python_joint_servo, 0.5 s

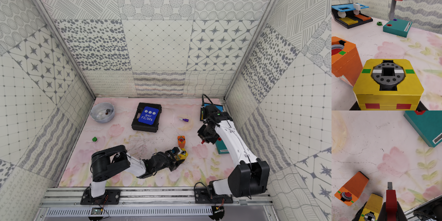R joints 8 81 74 -77 1 49, 254 -272 163, 9 1 -100, -67 -74 -7, 11. L joints -67 113 41 52 -4 -4, 195 -135 59, 42 -84 -35, -89 -46 6, 52. Camera -106 -40 878, 63 -1 -78, -1 -100 1
right.servo_j([0.138, 1.420, 1.298, -1.347, 0.009, 0.864])
right.gripper.move(0.011)
left.servo_j([-1.176, 1.981, 0.711, 0.914, -0.067, -0.063])
left.gripper.move(0.052)

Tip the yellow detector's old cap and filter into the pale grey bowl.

right.servo_j([0.270, 1.383, 1.335, -1.454, 0.020, 1.415])
right.gripper.move(0.000)
left.servo_j([-1.176, 2.299, 0.851, 1.355, 0.009, 0.021])
left.gripper.move(0.040)
